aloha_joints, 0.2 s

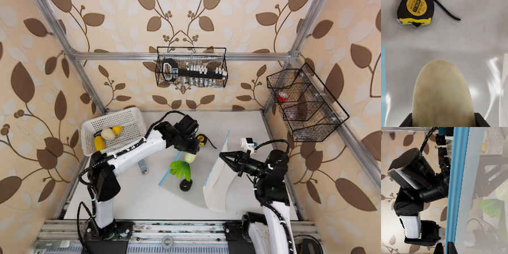R joints -9 38 33 -1 -73 84, 208 -176 314, 44 90 -3, -1 -3 -100, 4. L joints -49 113 106 -56 1 -29, 318 -64 189, 28 -36 -89, -40 -89 24, 48. Camera -114 -57 882, 63 1 -78, 0 -100 -1
[-0.853, 1.970, 1.855, -0.982, 0.025, -0.500, 0.51, -0.153, 0.670, 0.581, -0.012, -1.268, 1.471, 0.04]

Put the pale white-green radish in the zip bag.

[-0.903, 1.967, 1.766, -0.815, 0.019, -0.571, 0.46, -0.153, 0.670, 0.581, -0.012, -1.268, 1.471, 0.01]
